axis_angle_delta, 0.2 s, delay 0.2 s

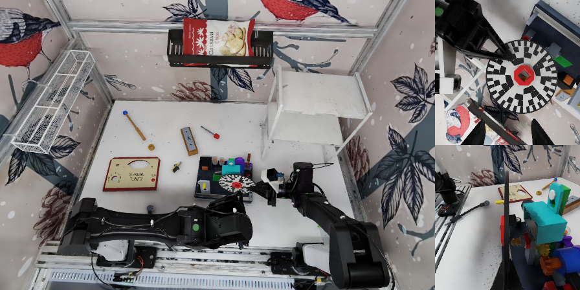R 224 -127 138, 13 97 -20, 99 -15 -7, 3. L 156 -60 222, 78 -33 -53, -9 78 -62, 45. Camera -108 -19 932, 54 2 -84, 4 -100 0

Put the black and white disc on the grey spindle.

right position: -0.1 1.6 -3.8; rotation: -0.77 -0.19 0.61 6.7; gripper: 0.0
left position: 0.0 0.0 0.0; rotation: -0.98 -0.12 0.17 0.1; gripper: 4.5
